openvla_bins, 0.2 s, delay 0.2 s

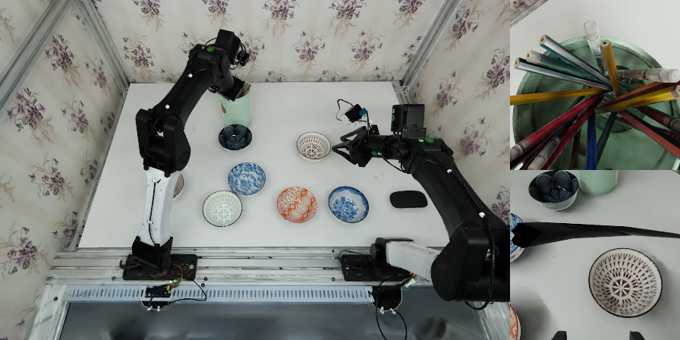R 238 -72 782, -61 -13 78, 65 -64 41, 38. L -83 -251 922, 7 6 100, 84 53 -9, 12. Camera 818, -1 -52 -85

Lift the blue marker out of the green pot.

128 128 128 128 128 128 108 128 129 129 128 128 128 34
